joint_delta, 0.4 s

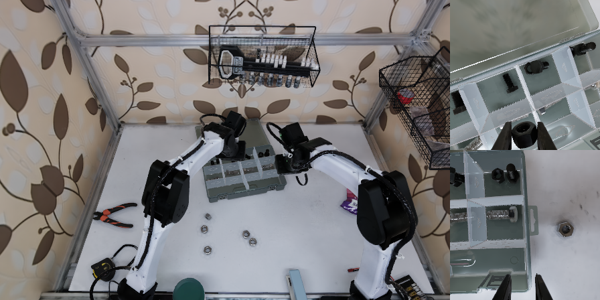R joints 22 111 85 -39 5 14, 431 -143 102, 42 8 -90, 14 -99 -2, 22. L joints -30 133 119 -51 -1 -22, 487 34 100, 38 -20 -90, -16 -98 15, 24. Camera -132 54 889, 63 2 -77, 1 -100 -1

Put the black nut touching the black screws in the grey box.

R498505405638500452499 L514644663441431343476
